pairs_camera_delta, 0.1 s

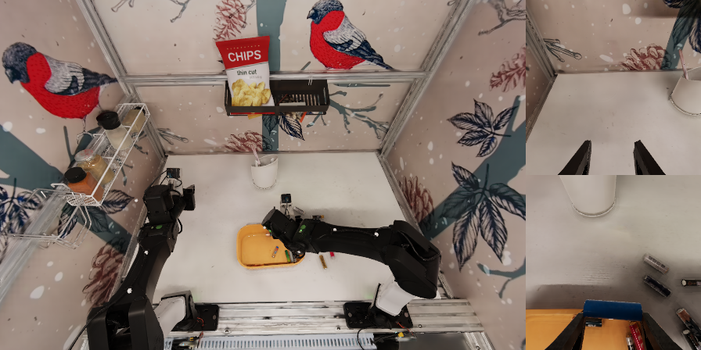R 77 168 836, -4 -10 99, 100 -6 4, 49. L -268 45 799, 5 -46 89, 100 2 -4, 37. Camera 858, -1 -63 -77

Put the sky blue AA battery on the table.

R: position x=+31 y=-53 z=+43 rotation rx=-0.4 ry=+2.0 rz=+2.4 grip=-10 | L: position x=+0 y=+0 z=+0 rotation rx=+0.1 ry=+0.0 rz=+0.1 grip=+1
